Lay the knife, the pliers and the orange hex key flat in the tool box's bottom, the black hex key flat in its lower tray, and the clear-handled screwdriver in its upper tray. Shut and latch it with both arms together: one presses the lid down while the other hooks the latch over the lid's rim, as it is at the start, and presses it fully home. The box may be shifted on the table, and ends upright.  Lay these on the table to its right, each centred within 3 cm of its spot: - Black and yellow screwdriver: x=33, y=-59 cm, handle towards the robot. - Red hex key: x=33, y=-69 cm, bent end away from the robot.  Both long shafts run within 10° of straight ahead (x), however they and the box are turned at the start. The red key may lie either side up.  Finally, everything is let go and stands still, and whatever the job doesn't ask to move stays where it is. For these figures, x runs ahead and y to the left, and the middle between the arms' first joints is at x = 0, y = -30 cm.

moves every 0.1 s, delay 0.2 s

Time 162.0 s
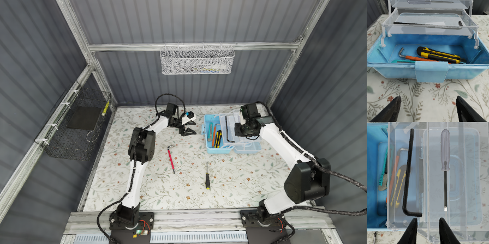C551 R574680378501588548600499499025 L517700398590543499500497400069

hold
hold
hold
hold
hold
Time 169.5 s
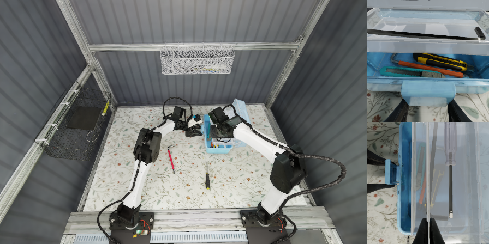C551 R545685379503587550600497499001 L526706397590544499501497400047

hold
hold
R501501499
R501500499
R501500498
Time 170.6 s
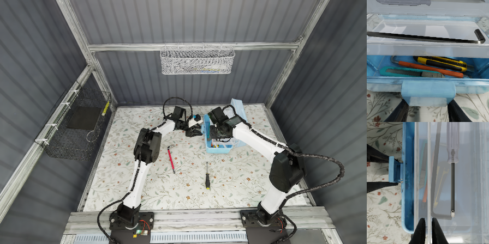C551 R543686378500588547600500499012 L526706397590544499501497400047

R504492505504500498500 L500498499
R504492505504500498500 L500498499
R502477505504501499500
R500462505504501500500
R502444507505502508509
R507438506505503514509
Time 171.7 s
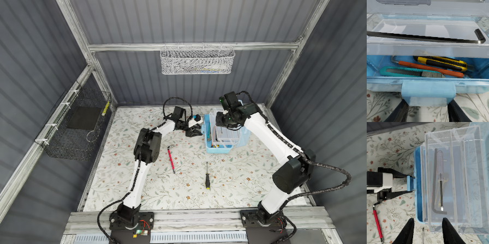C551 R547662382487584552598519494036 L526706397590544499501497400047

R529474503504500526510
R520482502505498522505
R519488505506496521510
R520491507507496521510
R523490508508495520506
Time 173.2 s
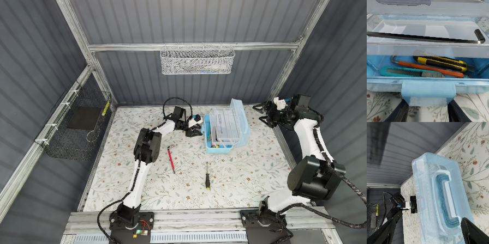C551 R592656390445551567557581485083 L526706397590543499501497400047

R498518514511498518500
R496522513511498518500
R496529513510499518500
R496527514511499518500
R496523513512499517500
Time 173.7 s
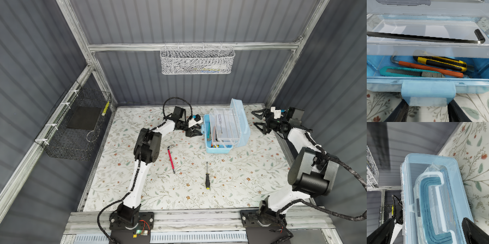C551 R593673394436534569534593486085 L526706397590543499501497400047

R497510511512498512500
R496503509512498510506
R495499507513498508506
R495504504511498507500
R495508501508498507500
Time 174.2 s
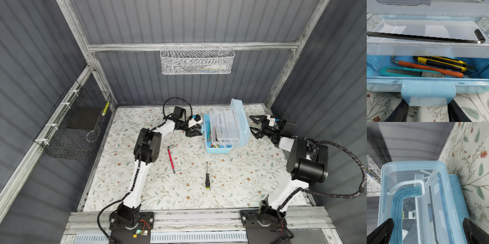C551 R594684398435521573518598489088 L526706397590543499501497400047

R495504500507498505500
R495501499507497504500
R494501499507497503500
R494504498506497503500
R493506497505497503500
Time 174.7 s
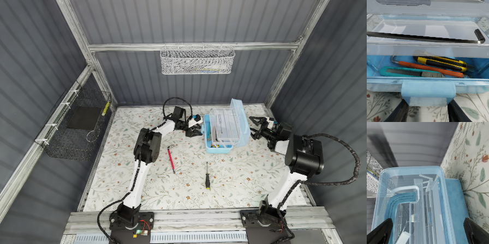C551 R594688400435512575510599493089 L526706397590543499501497400047

R492506497504497503500
R492503496504497502500
R492501495504497501500
R492500495504497500500
R492500495503497499500
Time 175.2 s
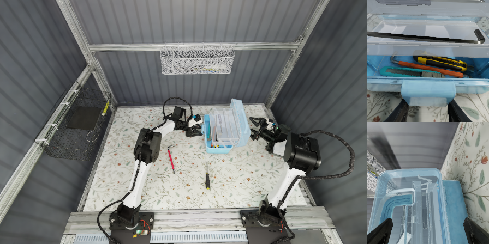C551 R594690401435508576506600495089 L526706397590543499500497400047

R492502495502497499500
R492502495502497499500
R494502495502497499500
R496501497502498499500
R499501498
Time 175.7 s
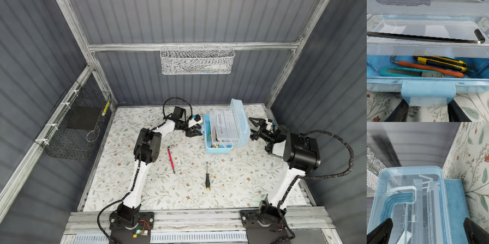C551 R593690400434506575506600497089 L526706397590543499500497400047

R499500499
hold
hold
hold
hold
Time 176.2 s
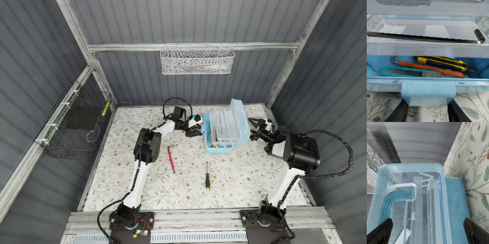C551 R592690400433506574506600498089 L526706397590543499500497400047

hold
hold
R494500502
R489500503
R486500504500500499500
R492500504
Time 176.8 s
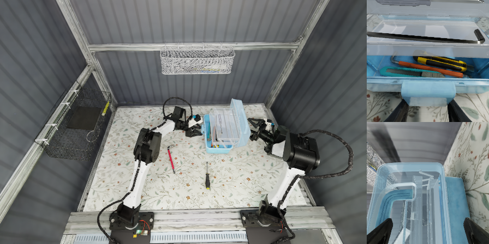C551 R591690400432506573507600498089 L526706397590543499500497400047

R496499505
R498499505500503499500
R496499505500503499500
R495499505500503499500
R495499505499503499500
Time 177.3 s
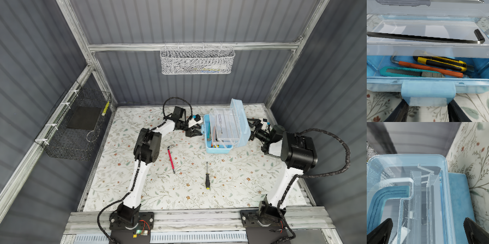C551 R586691400430506572507600499089 L526705397590543499500497400047

R497498505500503499500
R499498503500503499500
R500497503
R502497502
R502496502
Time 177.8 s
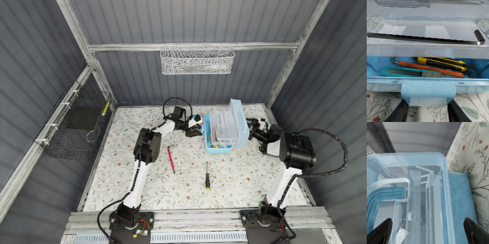C551 R584691401431507572508600498089 L526705397590543499500497400047

R502496502
R502496502
R502496502
R502496501
R501496501
R501496501
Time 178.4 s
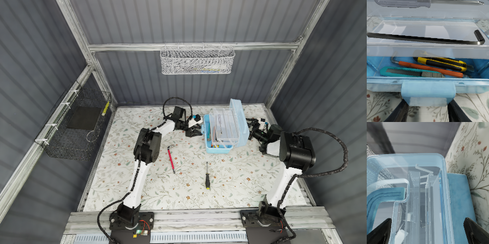C551 R584691401432507573509600498089 L526705397590543499500497400047

R500496500
R500497500
R500498500
hold
hold
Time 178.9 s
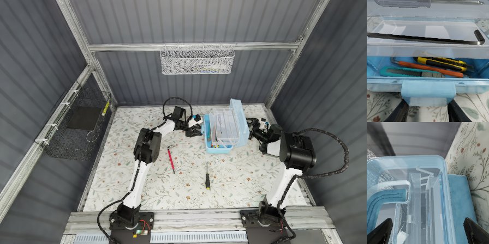C551 R584691402433508574509600498089 L526705397590543499500497400047

R500499500500499500495
R500499500500500500495
R500499500500500500490
R500499500500500500490
R500500500500500500490
R500502500499500500490
R500502500499500500490
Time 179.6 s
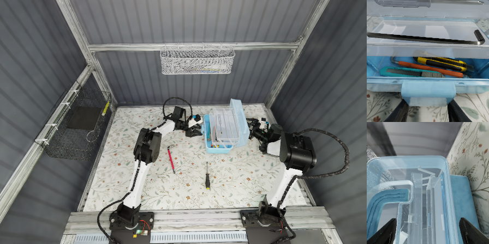C551 R584690402433507574509600498077 L526705397590543499500497400047

R500502500499500500495
R500502500499500500495
R496498500499500492495
R492494500499500484505
R488492500499500478500
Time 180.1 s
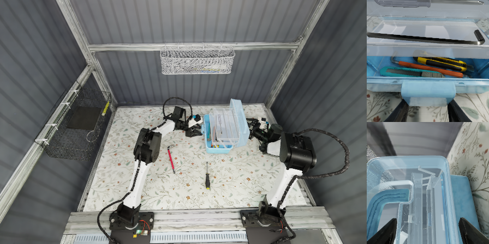C551 R584690402433508574510599498077 L526705397590543499500497400047

R487492502499500475500
R485492502499499474500
R485492502499499473500
R484493502499499472500
R483494502499499472500
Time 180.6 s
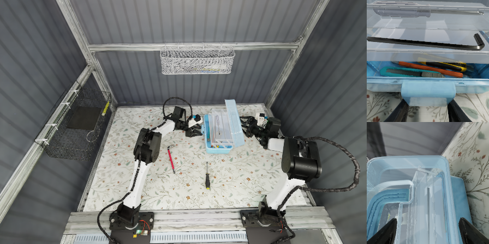C551 R579686401439528574540592498077 L526705397590543499500497400047

R483495502499499472500
R483496502499499473500
R483498501499500473500
R483498501499500473500
R483499502500500473500
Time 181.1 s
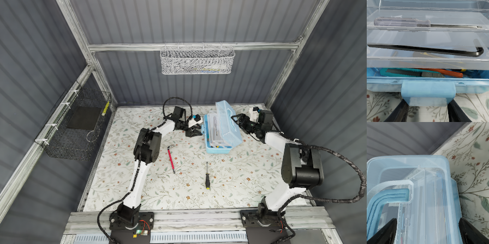C551 R572684402452549573569572497077 L526705397590543499500497400047

R483500502499500473500
R483501502500500474500
R483502502500499474500
R484503502500499474500
R483504503500499474500 L499501502
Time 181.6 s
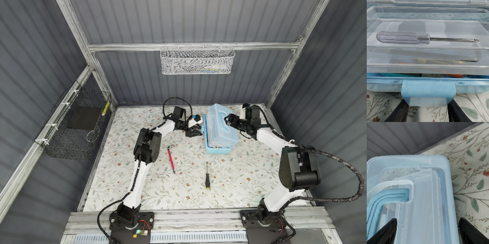C551 R566685401470562573589546497077 L526705397590543498500497400047

R484505504500499475500 L499501503
R485505505500498476500 L499501503
R487504505500498479500 L499501503
R488504504500498480500 L499501502
R491508502500498487500 L499501502
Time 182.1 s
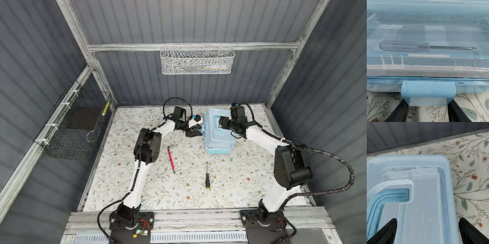C551 R560688401494570571599513496077 L527705397590543498499497400047

R494510499501498492500 L499501502
R496512497500498496500 L499501502
R495512497500497496500 L499501502
R495515496500497496514 L499501502
R495518494499497496506 L499500502
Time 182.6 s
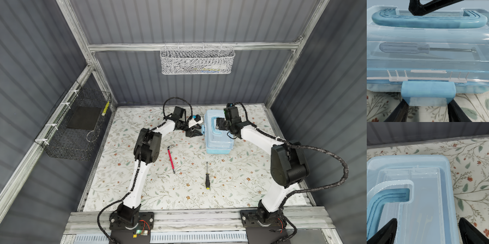C551 R558689401499569572600505496077 L527705397590543498499497400047

R495519493498498497500 L499501502
R498522491497499498500 L499501502
R498525490496499498500 L499501502
R498526490495499498500 L499501502
R498525490493499498500
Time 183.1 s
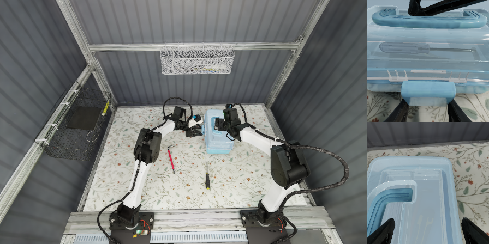C551 R558689401500566575600503498084 L527705397590543498499497400047

R498525490493499498500
R498525490493499498500
R498525490493499498500
R498525490492499498500
R498525489492499498500
R498526489492499498500
R498525490492499498500
R498525490492498498500
R498525489492498498500
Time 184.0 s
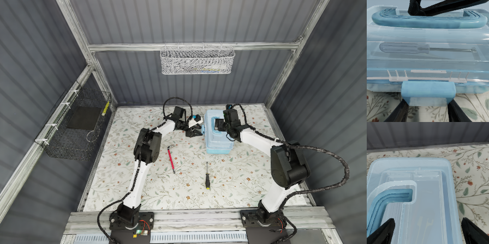C551 R558689401500564576600503497083 L527705397590543498499497400047

R498525489492498498500 L501504502
R498525489492498498500 L501507503
R498525489492498498500 L504510503
R498525489491498498500 L506512503
R499525489491498498500 L509513503
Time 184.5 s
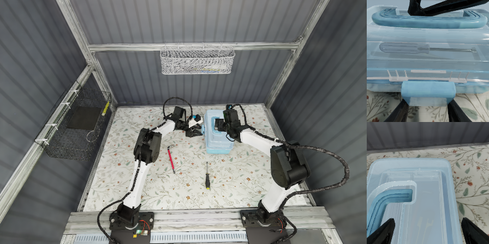C551 R558689402500564577600503497083 L527705397590543498500497400047

R498525489491498498500 L512513503
R499525489491498498500 L516513503
R498525489491498498500 L518514502
R497525489491498498500 L517514502
R496525488490497499500 L515513501
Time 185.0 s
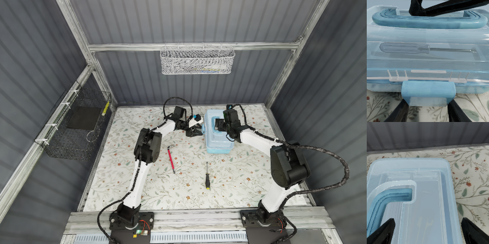C551 R558689402502563578600502496083 L527705397590543499500497400047

R496525488490497499500 L514512500
R495525488490497499500 L513510500
R495525488490497499500 L512509500500500500529
R495525488490497499500 L511508500500501499529
R495525488490497499500 L508509499503502500517
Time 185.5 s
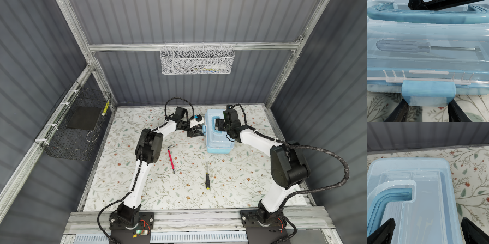C551 R559689402502563578600502496083 L530706398590543499502494400058

R495525488490497499500 L502511499503502500500
R495525488490497499500 L501509498504503501500
R495525488490497499500 L498506499503502501500
R495525488490497499500 L488503500503501501500
R495525488490497499500 L479500501
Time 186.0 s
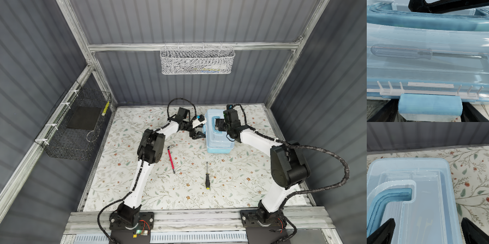C551 R559689402502563578600502496083 L532708398590543499501495400074

R495525488490497499500 L471498500
R495525488490497499500 L466495500
R495525488490497499500 L472491499
R495525488490497499500 L482485497499501499495
R495525488490497499500 L491482493499502498495
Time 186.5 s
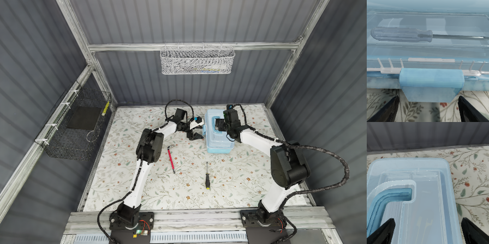C551 R559689402502563578600502496083 L526712399589545500502497400074

R495525488490497499500 L494482492499502498490
R495525488490497499500 L495481493499502498490
R495525488490497499500 L495482494499502498490
R495525488490497499500 L496482495500501498490
R495525488490497499500 L498485496500501498490
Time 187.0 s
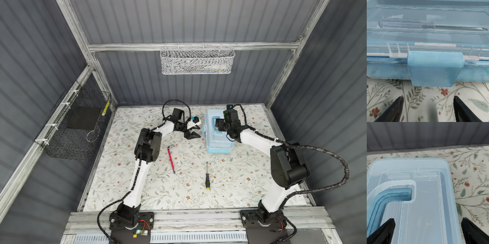C551 R559689402502563578600502496083 L524711399590545499501496400061

R495525488490497499500 L498491499500500499490
R495525488490497499500 L499498501500500500490
R495525488490497499500 L498504501499499501490
R495525488490497499500 L498503502500499501490
R495525488490497499500 L499503502500499500490
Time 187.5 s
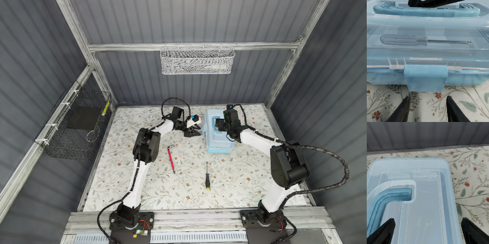C551 R559689402502563578600502496083 L524706397590543498499497400043

R495525488490497499500 L499503502500499500490
R495525488490497499500 L499503502500499500490
R495525488490497499500 L500503502500499500490
R495525488490497499500 L500503501500500500492
R495525488490497499500 L500502501
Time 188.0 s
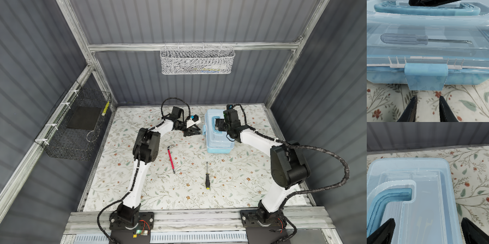C551 R559689402502563578600502496083 L524706397590543498499496400024

R495525488490497499500 L500502501
R495525488490497499500 L500502501
R495525488490497499500 L500502501
R495525488490497499500 L500502501
R495525488490497499500 L506502501
R495525488490497499500 L512503500
R494525488490497499500 L516503500
R493525488490497499500 L517504501
R493525488490497499500 L518506500
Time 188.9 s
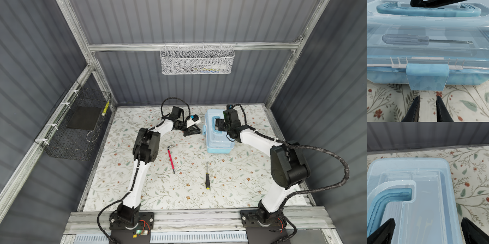C551 R559689402502563578600502496083 L524706398591542499500497400019

R493525488490497499500 L515509499
R493525488490497499500 L514511500
R492525488490497499500 L513512500
R491525488490497499500 L514512501
R491525488490497499500 L516512500
